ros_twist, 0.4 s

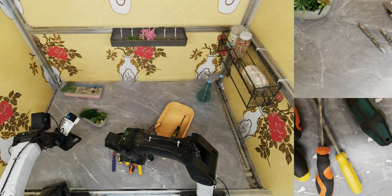R 159 -12 101, 16 -8 -98, -26 -96 4, 34. L 237 273 151, 43 -38 -82, -50 -85 13, 31. Camera -130 -63 889, 63 0 -77, -1 -100 -1

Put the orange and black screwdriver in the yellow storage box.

right_twist: {linear: {x: -0.038, y: 0.046, z: -0.024}, angular: {x: 0.01, y: -0.02, z: 0.05}}
right_gripper: {position: 0.033}
left_twist: {linear: {x: 0.000, y: 0.000, z: 0.000}, angular: {x: 0.00, y: 0.00, z: 0.00}}
left_gripper: {position: 0.032}
